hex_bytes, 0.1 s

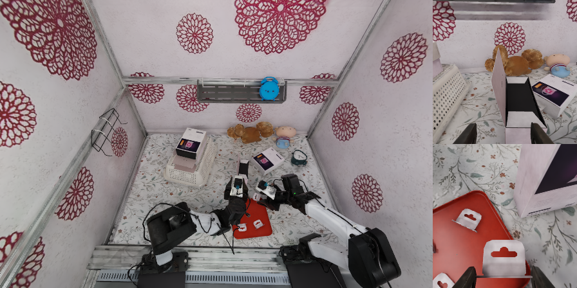R 219 843 366, -64 71 30, 41 -1 91, 50. L 97 749 409, 17 6 98, 99 0 -17, 50. Camera 937, 0 76 65, 100 0 0

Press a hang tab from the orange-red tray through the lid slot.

8568327C980D81B7F78648057FE82A8048017FA792
